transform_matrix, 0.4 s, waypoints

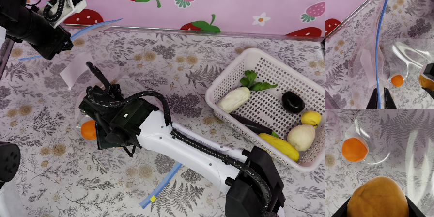R 288 124 117, 28 25 -93, 28 -94 -17, 61. L 420 229 311, 40 -29 -87, -66 -75 -5, 8. Camera -17 4 839, 48 0 -88, 5 -100 2
right matrix: 0.916 0.282 0.284 0.288 0.213 -0.945 0.249 0.124 0.339 -0.168 -0.926 0.117; gripper: 0.061
left matrix: 0.637 -0.660 0.399 0.420 -0.593 -0.750 -0.292 0.229 0.492 -0.051 -0.869 0.311; gripper: 0.008

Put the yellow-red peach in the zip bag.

right matrix: 0.923 0.255 0.289 0.285 0.199 -0.957 0.209 0.154 0.331 -0.135 -0.934 0.071; gripper: 0.020
left matrix: 0.637 -0.659 0.400 0.420 -0.593 -0.750 -0.292 0.229 0.492 -0.051 -0.869 0.311; gripper: 0.000
